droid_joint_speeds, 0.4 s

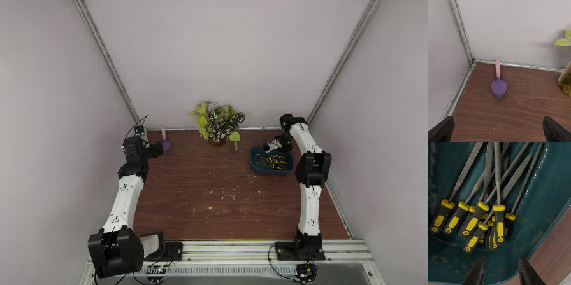R joints -2 136 130 -79 1 -103, 485 -316 92, 9 -1 -100, 97 21 8, 38. L joints 8 71 59 -13 0 0, 400 365 275, 89 13 -44, 14 -99 0, 93. Camera -126 50 897, 65 1 -76, 0 -100 -2

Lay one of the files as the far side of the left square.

[0.04, 0.18, 0.20, -0.12, -0.01, 0.02, 0.70, 0.00, 0.00, 0.00, 0.00, 0.00, 0.00, 0.00]
